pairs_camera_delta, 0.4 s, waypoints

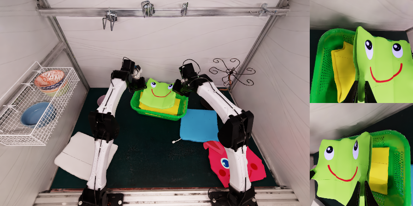R 130 -75 836, -27 7 96, 87 44 21, 9. L -66 -101 866, 49 11 87, 87 -11 -48, 9. Camera 793, 0 -64 -77

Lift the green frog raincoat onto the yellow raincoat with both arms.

R: position x=+1 y=+33 z=+51 rotation rx=-2.1 ry=-1.1 rz=+0.4 grip=-9 | L: position x=+1 y=+35 z=+52 rotation rx=-2.3 ry=-0.5 rz=+0.4 grip=-9
